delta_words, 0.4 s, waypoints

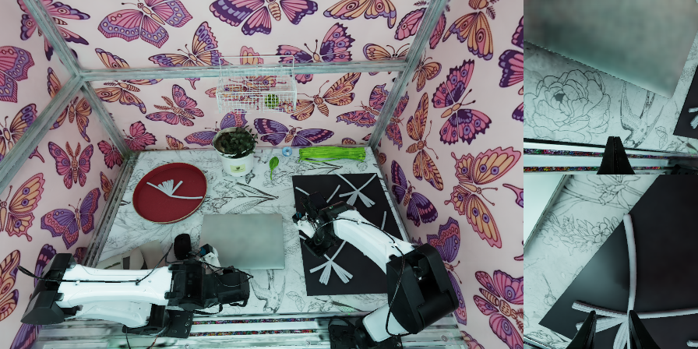R 171 820 333, -3 100 5, 75 -1 66, 29. L -102 772 216, 21 89 40, 87 -36 34, 0. Camera 881, -1 78 62, 100 2 0

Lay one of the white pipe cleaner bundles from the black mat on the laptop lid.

R right 38 up 1 away 3 tipaway 1 cw 1 tipleft 1 close 1 L right 0
